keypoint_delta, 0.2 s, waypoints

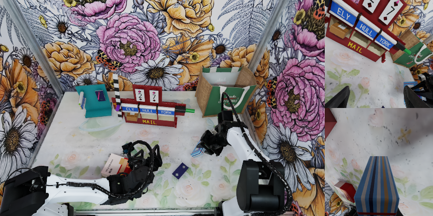R 183 785 428, -45 87 19, 71 48 -51, 23. L -49 706 374, 23 22 95, 81 -59 -6, 80. Camera 885, 1 76 65, 100 -1 0

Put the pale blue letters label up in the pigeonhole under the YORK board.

R441492510468473487451473511 L526521459494477504507505501
